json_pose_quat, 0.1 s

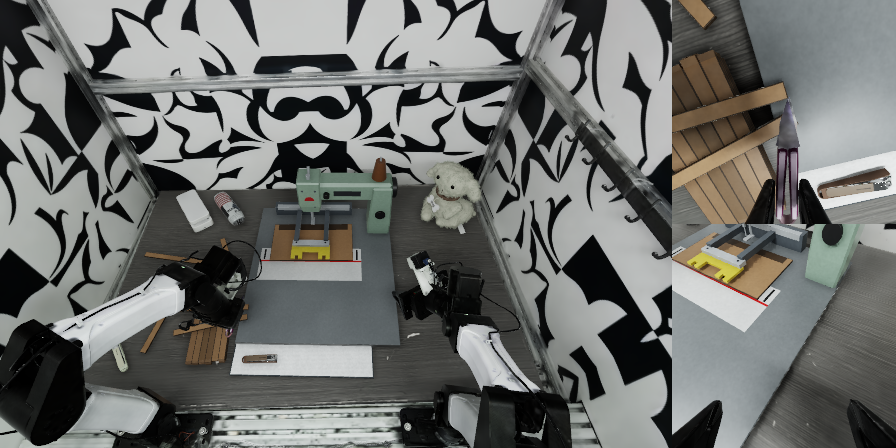R 295 -261 106, 71 39 -58, 48 -88 0, 89. L 231 187 76, 14 -8 -99, -29 -96 4, 15. Camera -132 -77 875, 64 0 -77, -2 -100 -2
{"right": {"position": [0.295, -0.261, 0.106], "rotation": [0.116, -0.862, -0.222, -0.441], "gripper": 0.089}, "left": {"position": [0.231, 0.187, 0.076], "rotation": [0.030, 0.986, -0.145, 0.076], "gripper": 0.015}}

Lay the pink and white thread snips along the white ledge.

{"right": {"gripper": 0.090}, "left": {"position": [0.218, 0.161, 0.078], "rotation": [0.024, 0.960, -0.265, 0.084], "gripper": 0.011}}
